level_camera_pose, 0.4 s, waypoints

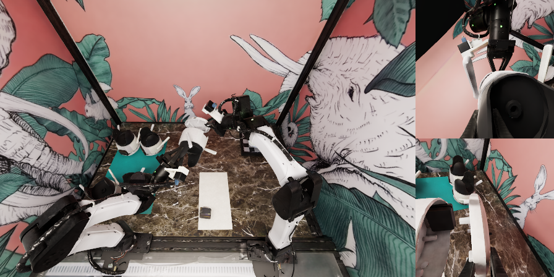R 6 486 490, -77 47 43, 38 -21 90, 16. L -100 504 355, 62 -37 69, 54 84 -4, 17. Camera 795, 1 77 64, 100 -1 0
R501622373423547543538479590016 L475626339562463569554584496017

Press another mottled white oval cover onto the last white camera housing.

R501623373423548543538480590000 L475626339562463569554584496000
